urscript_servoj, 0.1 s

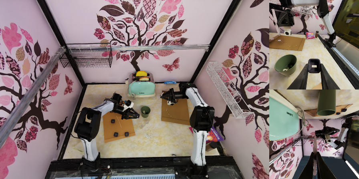R joints 1 136 123 -77 -78 90, 458 -129 208, -2 98 -22, -100 -2 0, 9. L joints -13 109 70 -41 80 69, 305 66 166, -19 -96 -18, -97 16 18, 30. Camera -85 39 907, 65 5 -76, 8 -100 0
servoj([0.0236, 2.3806, 2.1517, -1.3518, -1.3565, 1.5641]) # right
rq_move(230) # right
servoj([-0.2185, 1.9084, 1.2157, -0.7075, 1.3991, 1.2065]) # left
rq_move(172) # left

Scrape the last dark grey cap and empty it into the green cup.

rq_move(255) # right
servoj([-0.1408, 1.8358, 1.0410, -0.4240, 1.2889, 1.1337]) # left
rq_move(201) # left
